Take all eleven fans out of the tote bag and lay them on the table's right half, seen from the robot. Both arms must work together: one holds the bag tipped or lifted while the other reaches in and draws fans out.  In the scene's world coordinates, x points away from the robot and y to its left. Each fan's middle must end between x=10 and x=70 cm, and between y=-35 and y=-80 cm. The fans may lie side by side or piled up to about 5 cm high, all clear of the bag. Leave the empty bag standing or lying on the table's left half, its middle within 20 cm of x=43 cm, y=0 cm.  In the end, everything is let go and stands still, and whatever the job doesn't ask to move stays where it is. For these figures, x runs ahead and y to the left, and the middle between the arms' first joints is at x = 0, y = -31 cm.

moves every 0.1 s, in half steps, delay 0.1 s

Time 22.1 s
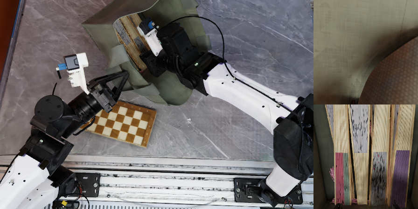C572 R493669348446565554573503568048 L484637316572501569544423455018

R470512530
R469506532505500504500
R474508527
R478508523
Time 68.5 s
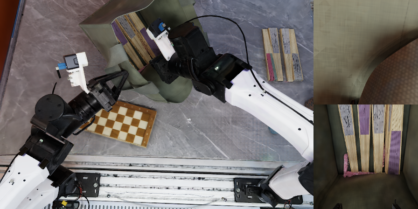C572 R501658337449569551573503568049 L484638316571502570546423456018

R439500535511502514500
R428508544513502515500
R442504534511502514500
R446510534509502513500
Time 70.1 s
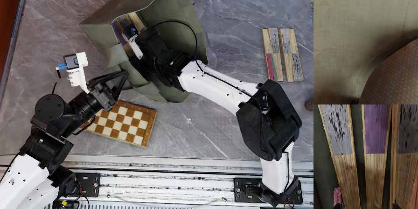C572 R483680350449569552573503568049 L484638316571502570546423456018

R465484512509500513500
R468478511509500513500
R472474509509500513500
R474468508509500513500
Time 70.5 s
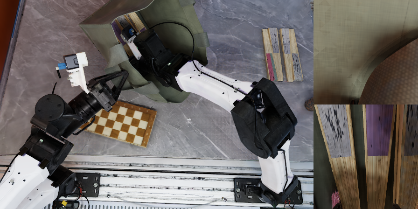C572 R482682351449569552573503568049 L484638316571502570546423456018

R474468508509500513500
R475470506507500512500
R475470506507500512500
R478472505506500510500
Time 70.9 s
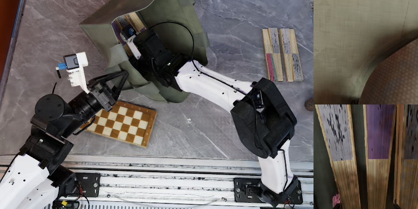C572 R481681352447567553573503568049 L484638316571502570546423456018

R485482504506500507500
R494490504
R499498502
hold
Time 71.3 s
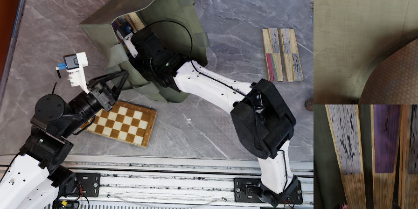C572 R479678352445563554573504569049 L484638316571502570546422456018

R504504500
R504504500
R503504499
R503504499
R503504499
R503504499
R503504499
R503504499
R503504499
R503504499
R503504499
R503504499
R503504499
R503504499
R495510506
R490516513
R483520516
R482512520
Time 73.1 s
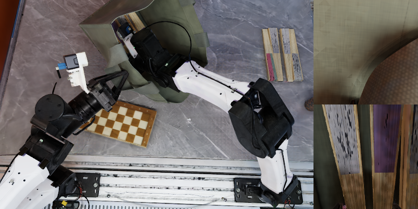C572 R478682353446565554573504568049 L484638316571502570546422456018

R483496516
R488486512505500504500
R491482509505500504500
R491484509
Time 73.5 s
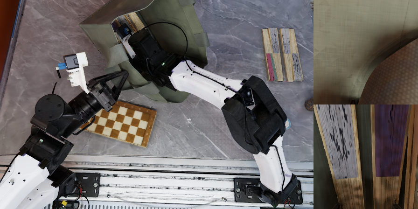C572 R477684354446565554573504568049 L484638316571502570546422456018

R491484509
R491484509505500504516
R492484507503500504516
R495488506503500504510
R496494503
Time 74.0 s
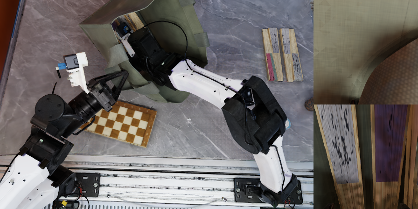C572 R476681355445563555573504568064 L484638316571502570546422456018

hold
hold
R498508504
R496512505
R496510505
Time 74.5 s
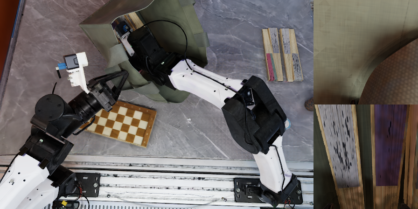C572 R476682355445563555573504568064 L484638316571502570546422456018

R493510506
R492506507
R492502507
R496500503
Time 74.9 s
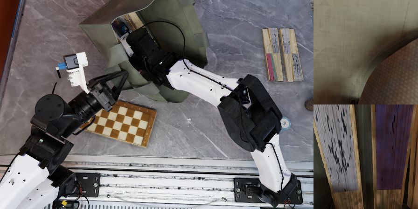C572 R475684356445564555573504568064 L484638316571502570546422456018

hold
R497496501
R498496499
R498496499
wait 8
R500498500500500500460
R500498500500500500460
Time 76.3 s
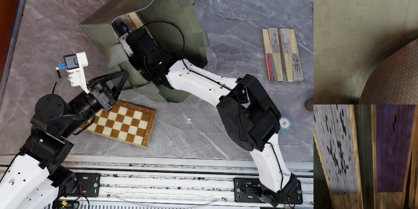C572 R475684356445563555573504568048 L484638316571502570546422456018

R500498500500500500460
R500498500500500500460
R500498500500500500460
R507480494
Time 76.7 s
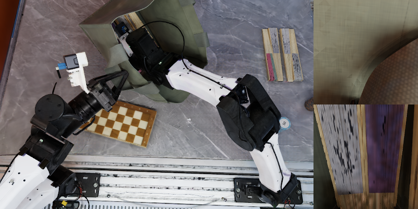C572 R475684356445563555573504568048 L484638316571502570546422456018

R514464489
R518448484
R524434478
R521438479
R517454482
R513478486
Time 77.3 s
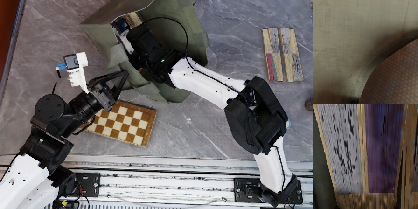C572 R476677355445562555573504568048 L484638316571502570545422456018

R513494486
R513494486
R512492488
R509488491
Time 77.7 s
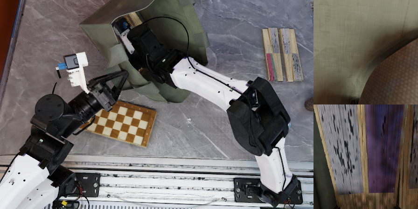C572 R477677354445564554573504568048 L484638316572502570545422456018

R507486494
R504492497
hold
hold
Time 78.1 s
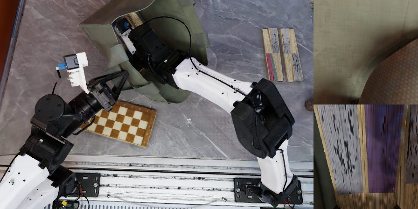C572 R478676353445564555573504568048 L484638316572502570545422456018

hold
R500498504494514508490
R503494508487526518490
R504490511482536525490
R507488514479544530490
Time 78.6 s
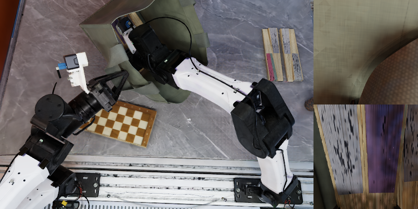C572 R478676354446564556578511562048 L484638316572502570545422456018

R507482512478546532490
R508478511478548532490
R516460499477548531490
R527444486475546530490
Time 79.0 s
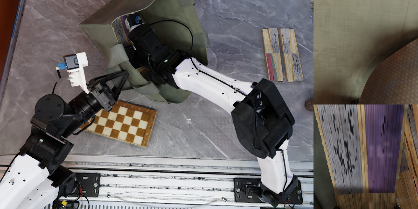C572 R480675355451564559587528542048 L484638316572502570545422456018

R543416461476534522490
R556398438481520513490
R571398421481506502490
R576404414485496495490
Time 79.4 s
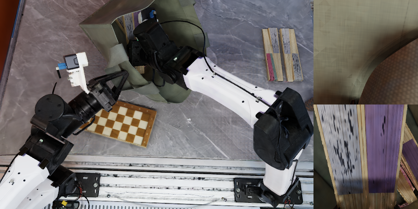C572 R489660347453566559588539527048 L484638316571502570546423456018

R570430422485486489490
R564452431488480483490
R561470440490476480490
R546490455492478481490
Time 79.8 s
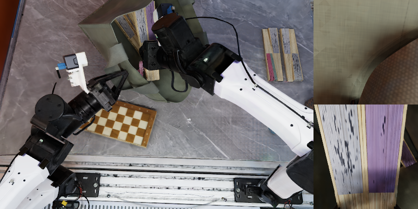C572 R499647336452570553588537531048 L483638317571502570546423456018

R557476445493478481490
R568456435493478481490
R582426426495482487490
R586406426496488489490
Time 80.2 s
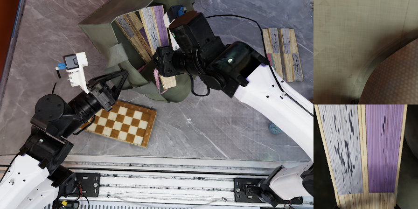C572 R511638326453575547587531538048 L483638317571503570546423456018

R585420447495494491490
R584446467494500488490
R588480482490502484490
R561502489490500484490
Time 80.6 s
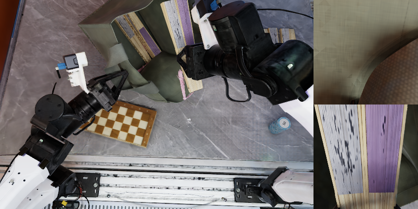C572 R523627321455575548589529536048 L483638317571503570546423456018

R556512502490502484490
R561516516492504485490
R571516527492506485490
R557510525495504487490
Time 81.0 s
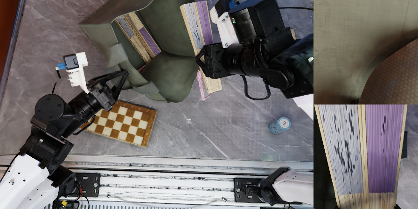C572 R535629323464581547592524530048 L483638317571503570546423456018

R552514525495504487490
R555518528493502486490
R569524537492506483490
R555524533492506485490
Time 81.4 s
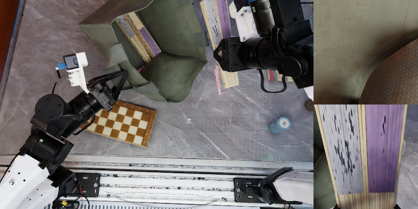C572 R546630327471583547595519524048 L483638317571503570546423456018

R548532534489504486490
R551538537489504486490
R565542544488506483490
R553536538491504487490
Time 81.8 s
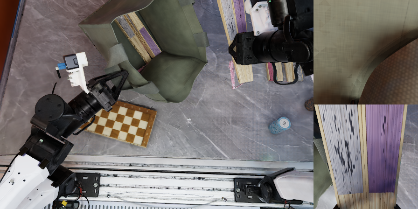C572 R556634331479586546597515518048 L483638317571502570546423456018

R546544537488502488490
R547552540486504487490
R556564546484506486490
R546558539485504489490
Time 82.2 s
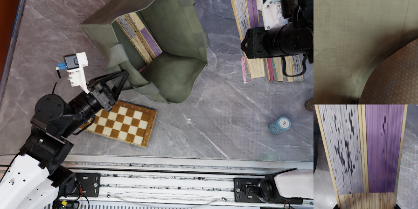C572 R564639336485589543599510513048 L484638316572502570545422456018

R538564540487502490490
R536572541486502491490
R541586548484504492490
R535576543484504492490
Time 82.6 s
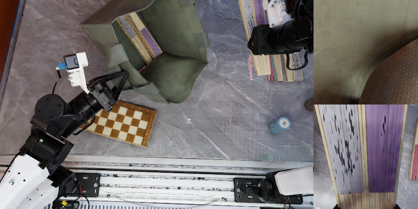C572 R572648342490592538599507508048 L484638316572502570545422456018

R533578542486504493490
R529580542486502493490
R534592545483504494490
R529582538483504494490
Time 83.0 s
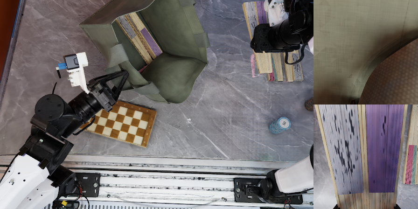C572 R576656346493594534600506506048 L484638316572502570545422456018

R529586536482504496490
R529584536485504495490
R536592541483504494490
R530580534485504495490
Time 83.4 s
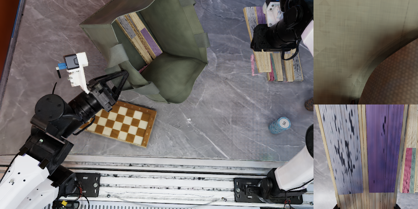C572 R580667351495596528600504502048 L484638316572502570545422456018

R530580534485504495490
R529576538486504496490
R530576541488502497490
R528584535488502497490
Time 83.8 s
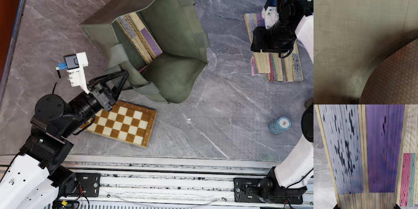C572 R584677356497598521600503499048 L484638316572502570545422456018

R520580523491502496490
R514572518493500497490
R508558511493500497490
R507562503490498498490
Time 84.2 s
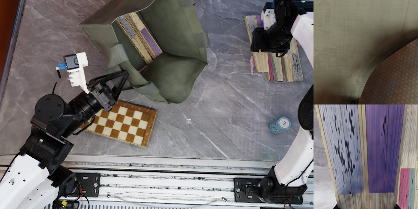C572 R586684359499598522600502497048 L484638316572502570545422456018

R506566496489498499490
R505568494487498498490
R506566492487500498490
R504560495489500499490
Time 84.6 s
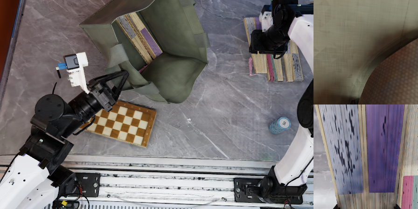C572 R587688360499598521600502497048 L484638316572502570545422456018

R503558493489500499490
R503556493489500499490
R504558491489500499490
R504554491489500499490
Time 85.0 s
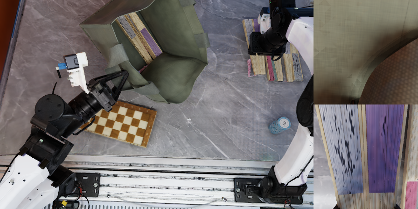C572 R587691360499598522600502498048 L484638316572502570545422456018

R504548491487500498490
R504542491487500498490
R504540491487500498490
R504538491489500499490
